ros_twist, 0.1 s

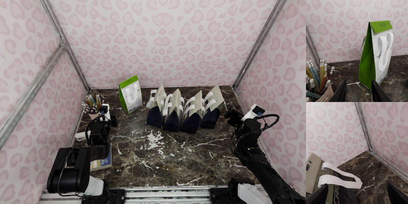R 338 -375 234, 93 -32 -14, -35 -87 -34, 89. L 399 296 195, 100 -8 -2, -9 -99 -7, 41. Camera -115 56 879, 63 1 -77, -1 -100 -2

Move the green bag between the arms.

right_twist: {linear: {x: 0.000, y: 0.000, z: 0.000}, angular: {x: 0.00, y: 0.00, z: 0.00}}
right_gripper: {position: 0.089}
left_twist: {linear: {x: 0.062, y: 0.001, z: 0.021}, angular: {x: -0.04, y: 0.30, z: -0.57}}
left_gripper: {position: 0.020}
